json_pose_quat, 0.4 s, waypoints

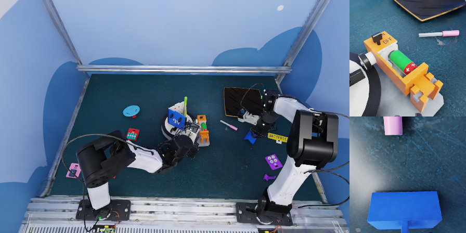R 340 -342 40, 3 2 -100, 80 -60 1, 26. L 289 -51 83, 73 -53 -44, -59 -81 0, 9. Camera -123 27 847, 57 2 -82, 2 -100 0
{"right": {"position": [0.340, -0.342, 0.040], "rotation": [0.003, -0.893, -0.450, -0.020], "gripper": 0.026}, "left": {"position": [0.289, -0.051, 0.083], "rotation": [0.163, 0.807, -0.263, 0.503], "gripper": 0.009}}

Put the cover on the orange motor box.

{"right": {"position": [0.338, -0.340, 0.033], "rotation": [0.005, -0.893, -0.449, -0.018], "gripper": 0.025}, "left": {"position": [0.289, -0.051, 0.084], "rotation": [0.163, 0.807, -0.262, 0.504], "gripper": 0.010}}
